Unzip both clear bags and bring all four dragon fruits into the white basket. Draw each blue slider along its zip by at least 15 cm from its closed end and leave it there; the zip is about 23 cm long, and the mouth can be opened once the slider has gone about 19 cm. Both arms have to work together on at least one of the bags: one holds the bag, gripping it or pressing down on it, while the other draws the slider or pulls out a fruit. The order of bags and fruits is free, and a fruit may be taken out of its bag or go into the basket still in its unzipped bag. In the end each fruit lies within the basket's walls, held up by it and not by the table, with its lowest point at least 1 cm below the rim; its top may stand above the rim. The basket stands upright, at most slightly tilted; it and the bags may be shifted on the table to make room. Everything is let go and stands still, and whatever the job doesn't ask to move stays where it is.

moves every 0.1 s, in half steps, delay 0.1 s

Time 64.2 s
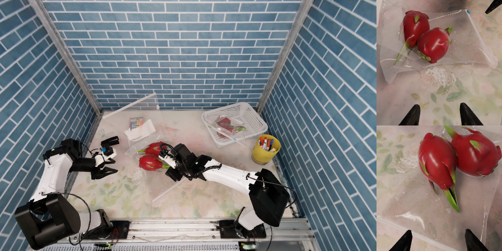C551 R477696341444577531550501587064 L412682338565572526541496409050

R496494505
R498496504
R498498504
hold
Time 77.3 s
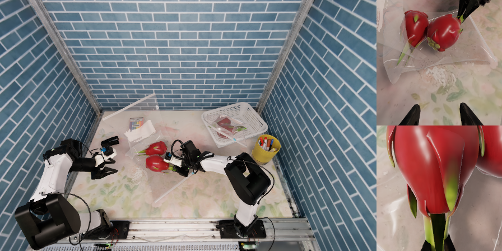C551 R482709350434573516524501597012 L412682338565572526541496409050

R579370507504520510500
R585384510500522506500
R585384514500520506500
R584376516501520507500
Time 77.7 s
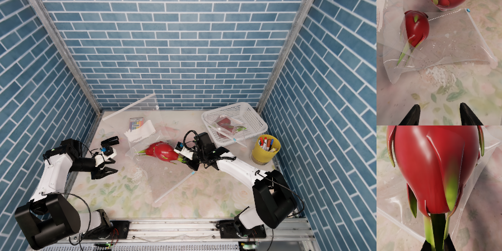C551 R495691353435571527537499593012 L412682338565572526541496409050

R586374517501520507500
R588378513502518505500
R591386515501516503500
R595392516502516501500
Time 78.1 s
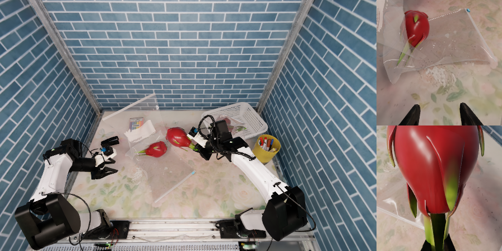C551 R510672360438569538551499586012 L412682338565572526541496409050

R599402522503514499500
R600412525503514499500
R587440530501510498500
R574466531497508497500
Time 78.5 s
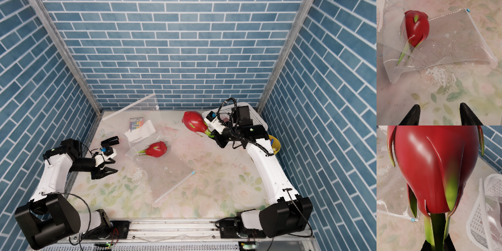C551 R528656367446568549563495577012 L412682338565572526541496409050

R564480534496506498500
R541484522
R542484529503502499500
R546484535505502498500
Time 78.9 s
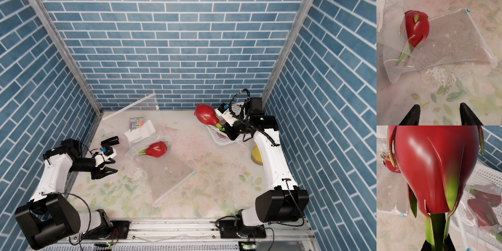C551 R539656372451572549569497573012 L412682338565572526541496409050

R557482550507506499500
R548486542507504499500
R546492541505504498500
R547494544506506496500
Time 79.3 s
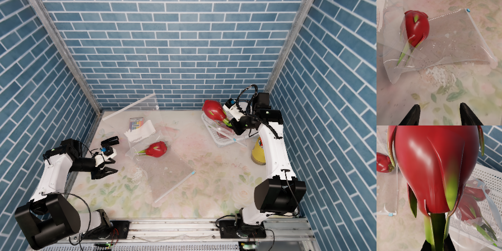C551 R547656379455573552573497568012 L412682338565572526541496409050

R558496557506510496500
R549496544506508496500
R551502548505508493500
R554504551506510492500
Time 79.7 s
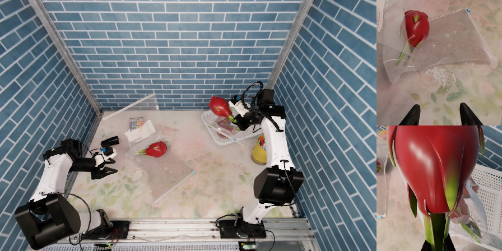C551 R555658386459574553577497564012 L412682338565572526541496409050

R567506563507512490500
R556506547506510492500
R557510550507512490500
R558508553507512490500
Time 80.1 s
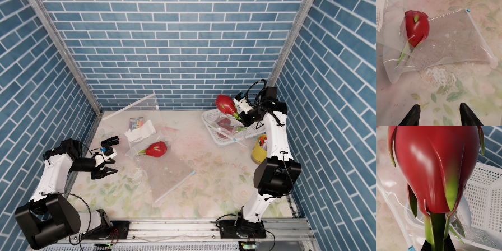C551 R563662393465577554581496559012 L412682338565572526541496409050

R570508566507516488500
R559506555507512490500
R558514553505514489500
R561516552505516489500
